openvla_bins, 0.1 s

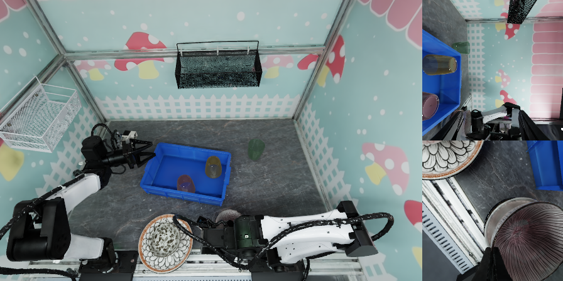R 45 333 686, -16 38 91, 48 -77 41, 3. L -231 36 772, 94 -23 24, 5 -62 -78, 62. Camera 880, -1 -63 -77

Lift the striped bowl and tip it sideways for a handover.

126 123 123 127 128 129 0 128 128 128 128 128 128 169
